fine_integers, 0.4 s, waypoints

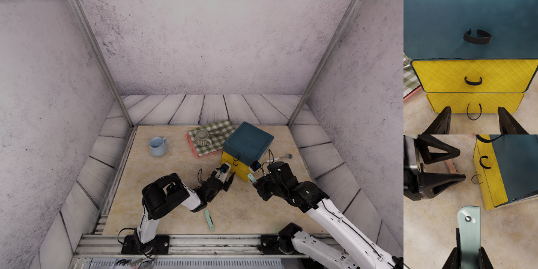R 205 -186 195, 52 30 -80, 61 -79 10, 23. L 306 -81 124, 76 -63 -15, -64 -77 0, 48. Camera -129 57 903, 66 0 -75, 0 -100 0
20475,-18583,19526,-27048,-9649,-9506,2259,30631,-8090,12364,19659,-7091,16938,4784

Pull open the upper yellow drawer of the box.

20508,-18566,19635,-27046,-9633,-9556,0,34562,-11624,11592,19682,-7111,16975,4880
